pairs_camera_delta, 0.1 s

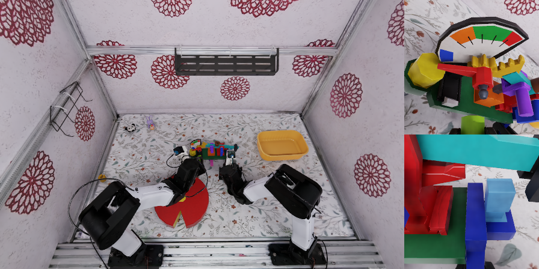R 126 139 974, -3 -45 89, 100 -1 2, 12. L -14 115 893, 31 -40 86, 75 -45 -48, 18. Camera 885, 0 -64 -77

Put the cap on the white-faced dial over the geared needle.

R: position x=+0 y=+0 z=+0 rotation rx=+0.1 ry=+0.1 rz=+0.0 grip=-12 | L: position x=+2 y=-11 z=-9 rotation rx=+2.0 ry=+1.7 rz=-1.4 grip=-14
